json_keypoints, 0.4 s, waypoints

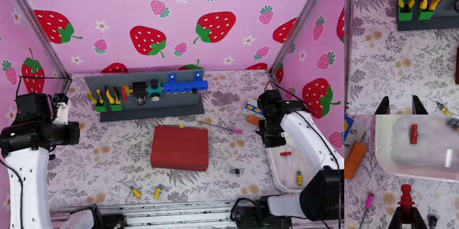R 249 -355 145, 9 -30 -95, -100 -2 -8, 14. L 252 343 263, 50 0 -87, -1 -100 -1, 27. Camera -90 42 874, 55 -4 -84, -5 -100 1
{"right": {"points": [238.8, -319.2, 259.5, 265.9, -354.7, 146.8, 232.3, -355.4, 144.0]}, "left": {"points": [192.4, 343.6, 367.5, 251.6, 320.1, 263.1, 252.1, 366.8, 263.4]}}

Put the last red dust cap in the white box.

{"right": {"points": [193.1, -394.8, 234.6, 206.6, -427.7, 119.2, 179.2, -427.1, 119.1]}, "left": {"points": [192.4, 343.6, 367.5, 251.5, 319.8, 263.1, 252.1, 367.0, 263.4]}}
